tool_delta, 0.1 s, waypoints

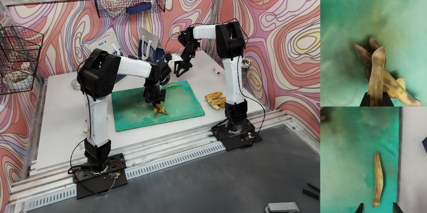R 90 610 945, -42 90 -12, -28 0 96, 33. L -25 654 736, 5 96 27, 99 -1 -17, 15. Camera 709, -1 67 74, 100 1 0

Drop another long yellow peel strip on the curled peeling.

R501501499500500501501 L508505504503504493495
